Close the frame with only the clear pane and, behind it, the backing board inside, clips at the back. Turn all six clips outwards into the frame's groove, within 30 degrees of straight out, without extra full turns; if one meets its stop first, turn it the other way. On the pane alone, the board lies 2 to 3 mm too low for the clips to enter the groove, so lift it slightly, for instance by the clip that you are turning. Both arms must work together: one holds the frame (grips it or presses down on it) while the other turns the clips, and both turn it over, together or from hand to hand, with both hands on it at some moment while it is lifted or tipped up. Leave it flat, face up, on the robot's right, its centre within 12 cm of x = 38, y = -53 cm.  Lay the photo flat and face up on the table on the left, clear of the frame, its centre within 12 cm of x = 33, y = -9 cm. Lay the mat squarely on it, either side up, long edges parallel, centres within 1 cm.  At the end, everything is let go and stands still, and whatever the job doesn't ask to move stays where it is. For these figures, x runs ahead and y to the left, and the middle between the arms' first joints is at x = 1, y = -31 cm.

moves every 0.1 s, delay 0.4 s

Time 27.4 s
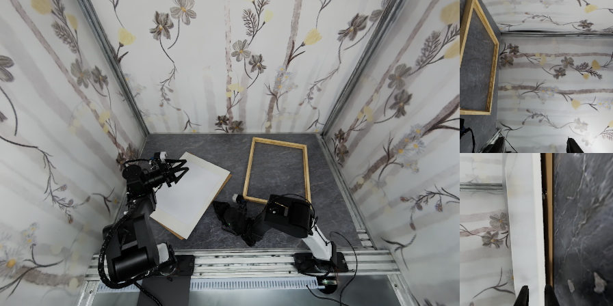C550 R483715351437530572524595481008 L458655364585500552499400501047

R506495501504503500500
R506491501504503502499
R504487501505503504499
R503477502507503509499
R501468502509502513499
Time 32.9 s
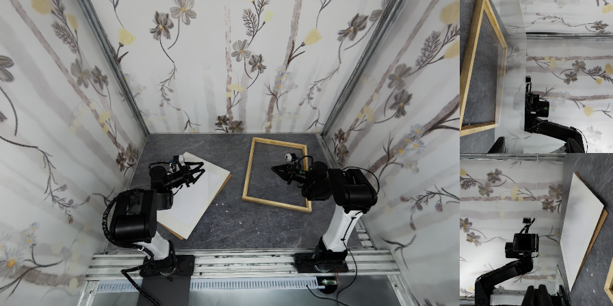C550 R551682380405499530499600501001 L473671373585500553500400501047

R500503501
R500503501
R500503501
R500503501
R500503501
R500503500
R500503500
R500502500
R500502500
R500502500 L499503502
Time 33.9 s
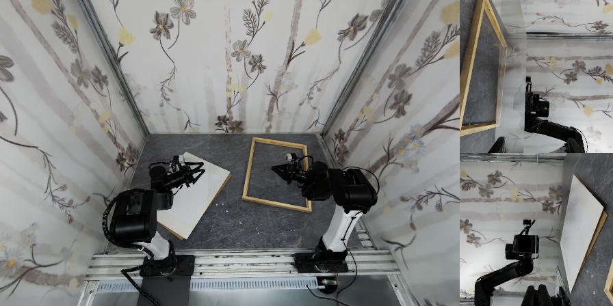C550 R551682380405499531499600501001 L473671373585500553500400501047

L499507504
L499515508501500500500
L498520511
L501518512504499500500
L504511512506499500500
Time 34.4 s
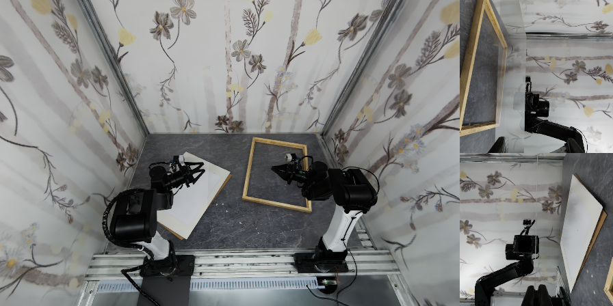C550 R551682380405499531499600500001 L472672374585500553500400501047

L510500510508499500500
L512493509508499500500
L510490508507499500500
L508490509505498500500
L507492509504498500500
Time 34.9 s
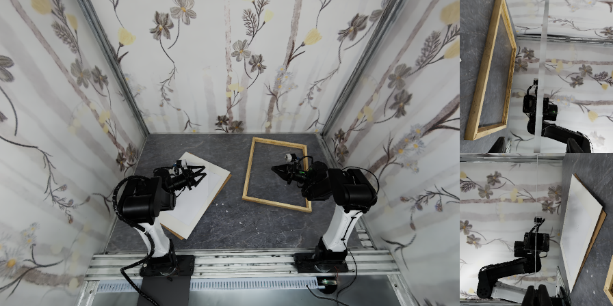C550 R551682380405499531499600500001 L473683376585502553499400506047

L507493509503498500500
L507494508503498500500
L506494508503498500500
L506495508503499500500
L503495508503499500500
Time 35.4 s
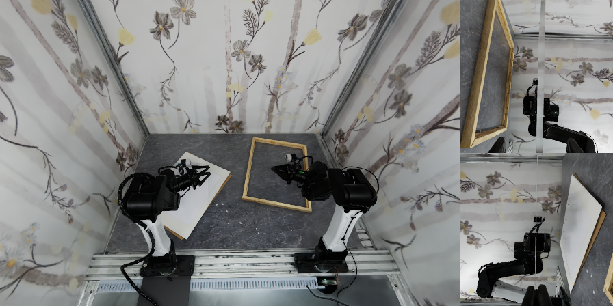C550 R551682380405499531499600500001 L478682377585500552499400502047

L500494508503499500500
L499493507503499500500
L499493506503499500500
L499493506503499500500
L499493506503499500500
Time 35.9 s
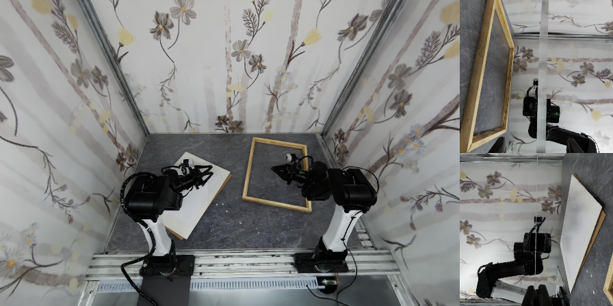C550 R551682380405499531499600500001 L481683378585500553499400502047

L499494505503499500500
L500496503
L500498501
hold
hold
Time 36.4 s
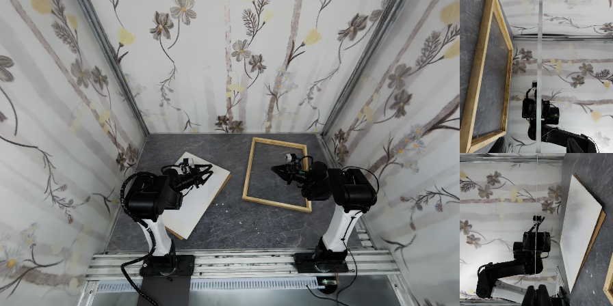C550 R551682380405499531499600500001 L481682379585500553499400501047

L500499500501500500460
L500499500500500500460
L500500500500501500474
L500500500500500500495
hold
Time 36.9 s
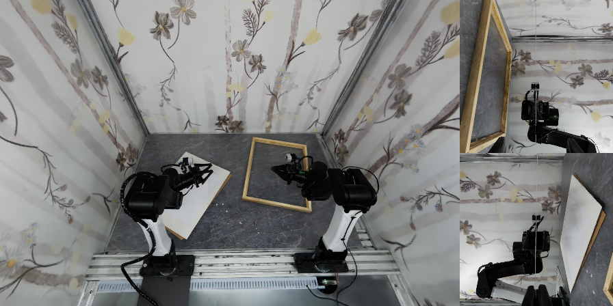C550 R551682380405499531499600500001 L481681379584499554499400499037

hold
hold
hold
hold
R500501499500500500537
